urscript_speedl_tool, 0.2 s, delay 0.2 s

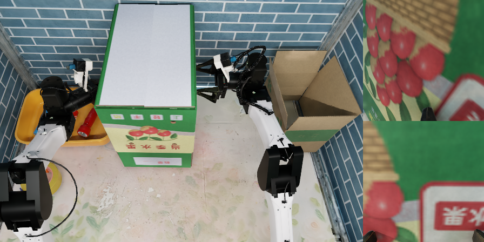R 80 685 578, -100 0 1, 1 -3 100, 93. L -198 699 571, 76 7 65, 62 -35 -70, 0. Camera 963, 3 85 52, 100 -4 0

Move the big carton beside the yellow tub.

speedl(in_tool([-0.037, 0.026, -0.070, -0.08, 0.01, 0.09]), a=5) # right
rq_move(1) # right
speedl(in_tool([-0.018, -0.080, -0.042, 0.26, 0.03, -0.10]), a=5) # left
rq_move(254) # left
